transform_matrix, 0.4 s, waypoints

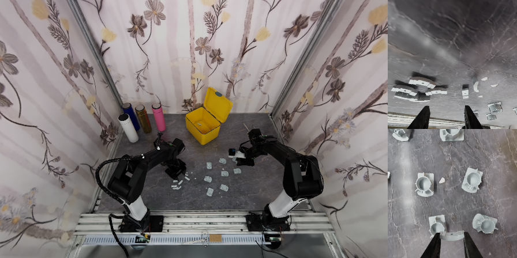R 299 -206 68, 3 42 -91, 100 -5 1, 28. L 222 128 45, -19 -28 -94, 71 -70 6, 41. Camera -131 62 897, 63 -1 -77, -1 -100 1
right matrix: 0.045 0.999 0.029 0.299 0.908 -0.053 0.415 -0.206 0.416 0.008 -0.909 0.068; gripper: 0.028
left matrix: 0.677 0.711 -0.189 0.222 0.657 -0.700 -0.279 0.128 -0.331 0.065 -0.941 0.045; gripper: 0.041

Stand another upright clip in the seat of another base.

right matrix: -0.081 0.996 -0.036 0.279 0.899 0.088 0.430 -0.270 0.431 0.002 -0.902 0.044; gripper: 0.023
left matrix: 0.650 0.724 -0.230 0.210 0.681 -0.689 -0.247 0.133 -0.338 0.003 -0.941 0.033
